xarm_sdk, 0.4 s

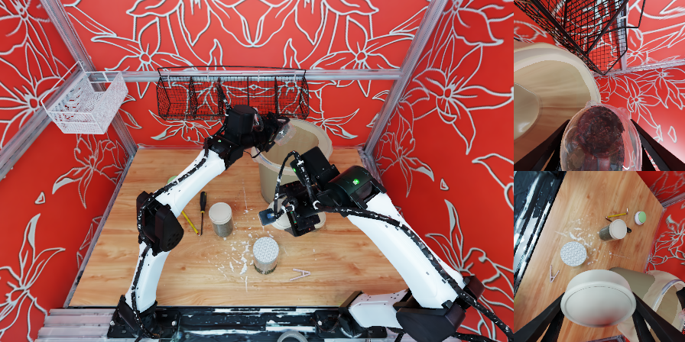R 209 -100 300, 24 46 -86, 85 32 41, 78. L 502 -110 340, 61 -75 -25, -3 -34 94, 79. Camera -122 -34 865, 65 0 -76, 0 -100 -1
right.set_servo_cartesian([209.2, -100.3, 299.6, 154.2, -18.0, 119.2])
right.set_gripper_position(680)
left.set_servo_cartesian([502.5, -110.3, 340.2, 105.1, -13.3, 35.4])
left.set_gripper_position(691)

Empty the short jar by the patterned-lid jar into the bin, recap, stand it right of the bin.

right.set_servo_cartesian([209.3, -100.5, 299.6, 154.2, -18.0, 119.1])
right.set_gripper_position(511)
left.set_servo_cartesian([511.5, -113.4, 361.7, 103.8, -47.2, 35.4])
left.set_gripper_position(504)
